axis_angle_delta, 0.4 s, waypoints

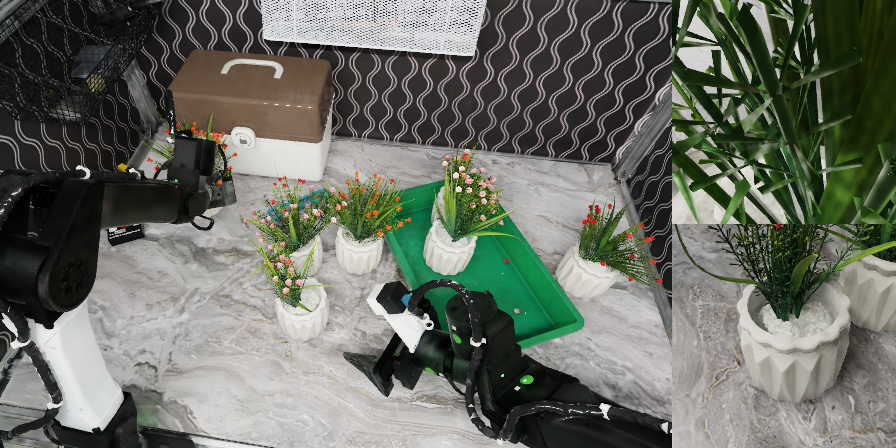R 201 -33 117, 37 83 -43, 91 -42 -3, 100. L 476 341 72, 67 35 -65, 42 -91 -5, 92. Camera -75 -21 720, 61 9 -79, 14 -99 0

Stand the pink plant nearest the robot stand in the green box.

right position: 0.0 0.3 0.3; rotation: 0.74 -0.55 0.39 0.5; gripper: 10.0
left position: 0.6 0.3 3.9; rotation: -0.02 -1.00 0.00 4.4; gripper: 5.0
